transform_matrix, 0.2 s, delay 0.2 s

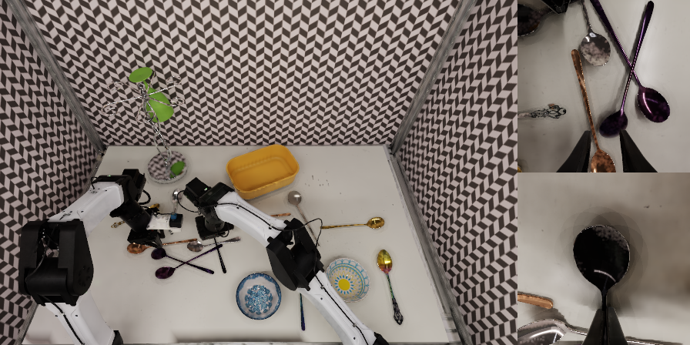R 361 102 14, 10 16 -98, 35 -93 -11, 5. L 316 251 63, -11 -31 -95, -99 2 10, 28. Camera -88 -41 889, 62 0 -78, 0 -100 0
right matrix: 0.932 0.348 0.103 0.361 0.330 -0.931 0.158 0.102 0.150 -0.113 -0.982 0.014; gripper: 0.005
left matrix: 0.009 -0.994 -0.105 0.316 -0.952 0.023 -0.305 0.251 0.306 0.103 -0.946 0.063; gripper: 0.028

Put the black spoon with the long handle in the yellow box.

right matrix: 0.932 0.333 0.140 0.362 0.303 -0.932 0.197 0.100 0.196 -0.141 -0.970 0.046; gripper: 0.000
left matrix: -0.185 -0.966 -0.183 0.296 -0.871 0.247 -0.425 0.233 0.456 0.080 -0.887 0.062
